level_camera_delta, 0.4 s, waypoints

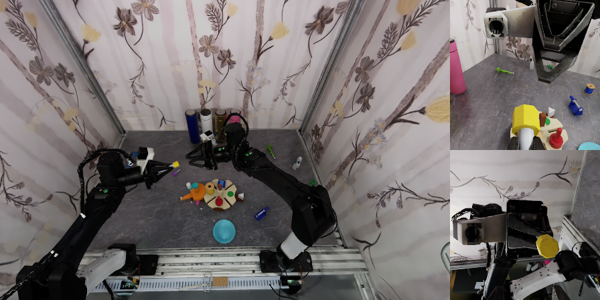R -121 551 415, -98 16 -10, 16 99 5, 36. L -206 586 404, 91 13 39, 40 -7 -91, 11. Camera 877, 0 77 64, 100 0 0

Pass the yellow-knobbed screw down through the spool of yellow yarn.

R500501501499500500499 L505478496508503499489
